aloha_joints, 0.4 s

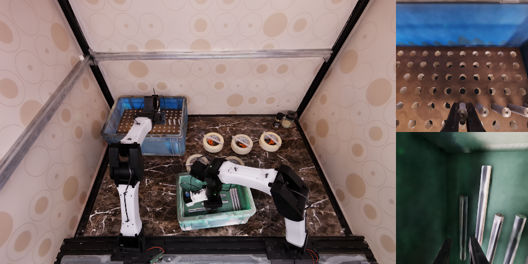R joints 58 113 83 -65 -19 -41, 144 18 59, -31 11 -94, 95 14 -29, 20. L joints -3 126 109 -27 -2 -2, 601 276 141, 71 -1 -70, -2 -100 0, 11. Camera -126 66 886, 64 0 -77, -1 -100 0
[-0.055, 2.204, 1.907, -0.475, -0.029, -0.028, 0.12, 1.009, 1.969, 1.455, -1.131, -0.325, -0.708, 0.22]

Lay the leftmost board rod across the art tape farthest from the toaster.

[-0.055, 2.191, 2.167, -0.755, -0.030, -0.037, 0.00, 0.936, 1.732, 1.477, -1.238, -0.206, -0.623, 0.22]
